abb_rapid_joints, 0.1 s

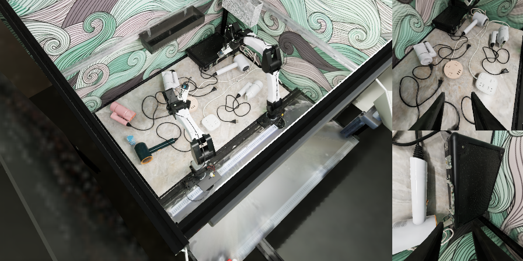R joints -8 120 107 -50 -4 -98, 510 -365 145, 48 1 -88, 88 1 48, 49. L joints -11 80 71 -46 34 39, 321 140 231, 35 -65 -68, -88 -47 0, 44. Camera -303 601 1401, 34 -30 -89, -64 -77 1
T_ROB_R: MoveAbsJ [-8.1,119.6,106.9,-49.6,-4.4,-97.9], vmax, fine, tool0;
T_ROB_R: g_MoveTo 49.0;
T_ROB_L: MoveAbsJ [-11.4,80.1,71.3,-46.4,34.4,39.0], vmax, fine, tool0;
T_ROB_L: g_MoveTo 43.8;

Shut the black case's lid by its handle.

T_ROB_R: MoveAbsJ [-8.1,118.9,106.7,-48.8,-4.5,-97.9], vmax, fine, tool0;
T_ROB_R: g_MoveTo 49.5;
T_ROB_L: g_MoveTo 44.3;
